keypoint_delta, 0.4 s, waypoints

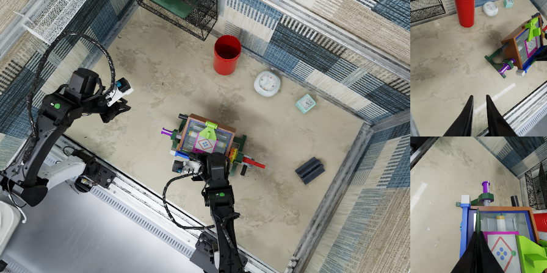R -43 1040 125, -51 63 58, 30 -51 81, 7. L -266 947 282, 57 80 20, 47 -12 -87, 21. Camera 1189, 0 98 18, 100 0 0

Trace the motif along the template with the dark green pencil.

R503515503502497506498504495 L500500500502500496498501504
